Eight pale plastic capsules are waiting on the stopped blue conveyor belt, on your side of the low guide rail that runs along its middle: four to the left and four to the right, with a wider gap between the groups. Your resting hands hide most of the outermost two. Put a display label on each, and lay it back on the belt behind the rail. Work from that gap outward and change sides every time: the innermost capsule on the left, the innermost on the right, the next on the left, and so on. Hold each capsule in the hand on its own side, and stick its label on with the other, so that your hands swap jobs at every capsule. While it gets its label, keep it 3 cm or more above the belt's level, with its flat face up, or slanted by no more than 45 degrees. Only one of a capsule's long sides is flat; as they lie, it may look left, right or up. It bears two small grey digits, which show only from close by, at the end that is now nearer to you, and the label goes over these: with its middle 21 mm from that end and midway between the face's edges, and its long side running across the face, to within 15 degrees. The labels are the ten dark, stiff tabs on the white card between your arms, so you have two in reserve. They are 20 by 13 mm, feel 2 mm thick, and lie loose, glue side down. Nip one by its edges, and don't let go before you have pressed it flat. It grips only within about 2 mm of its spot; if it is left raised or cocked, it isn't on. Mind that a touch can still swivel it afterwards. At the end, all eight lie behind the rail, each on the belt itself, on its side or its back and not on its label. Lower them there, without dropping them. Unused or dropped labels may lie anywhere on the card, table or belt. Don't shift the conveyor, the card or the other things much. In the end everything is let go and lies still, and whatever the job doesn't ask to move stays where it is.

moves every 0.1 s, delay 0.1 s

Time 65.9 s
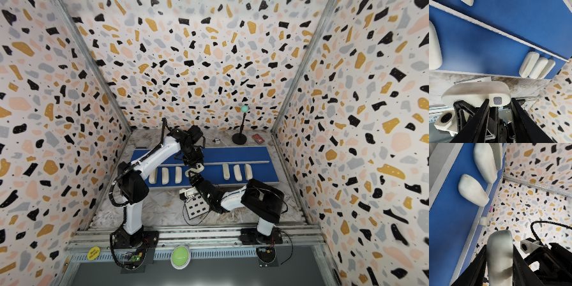C549 R475687351441518579469405499035 L488677355534594500588469536033

R509517500496503495490 L496490502
R508514500497502496490 L496494501
R507511500498502497490 L498497500
R505507501 L499497500
R503502502 L500497500
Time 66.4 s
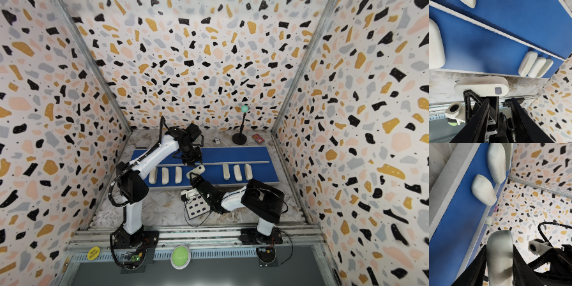C549 R477692350443524579464407502035 L486675355535594499588468536033

R502500502 L500497501
L500498501
hold
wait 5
L491495502501501501500
L482491503502501502500
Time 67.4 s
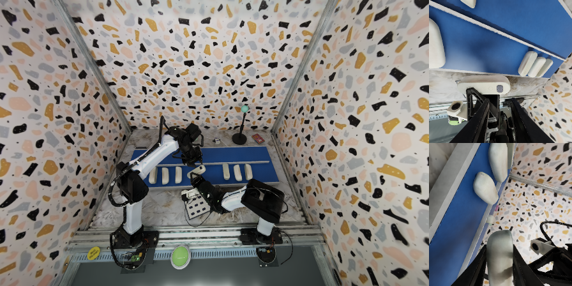C549 R477692351444524579464407503035 L486674355535594499588468536033

R508500504496504503490 L459496513513505511500
R518501508492508505490 L440503522524509521500
R542502516481517511490 L432523522527512529500
R561503523473525515490 L433541524527512532500
R576505526465532519490 L445550519520510529525
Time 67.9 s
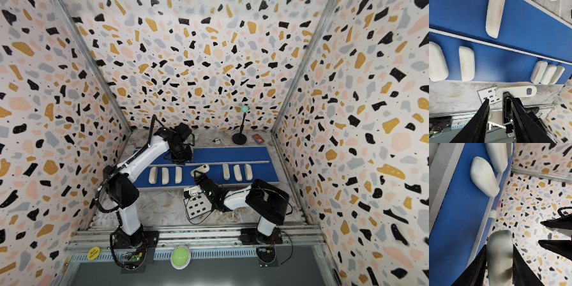C549 R485691354450527582472405515035 L469676358520597513594477524033

R582510524461535521490 L454551516515508525525
R581514525459541526490 L468535513511506518514
R578509527461547532490 L477523508508504512500
R554517525461549532490 L487509508507502508500
R534528520461548531490 L491504506506500505500
